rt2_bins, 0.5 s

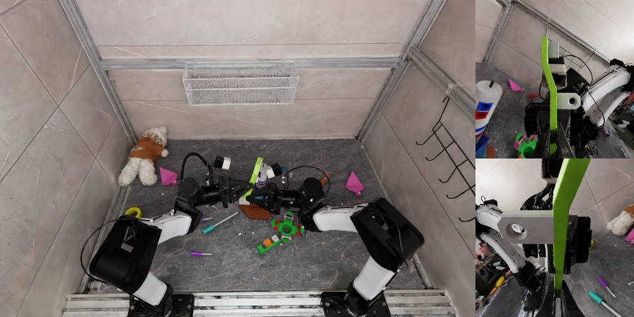R 268 23 235, -1 100 9, 85 6 -52, 5. L 289 29 270, 16 -98 13, -85 -7 52, 5. Camera -122 67 897, 64 -1 -77, -1 -100 0

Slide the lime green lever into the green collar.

0 128 128 129 128 127 128 200 128 128 128 128 129 128 255
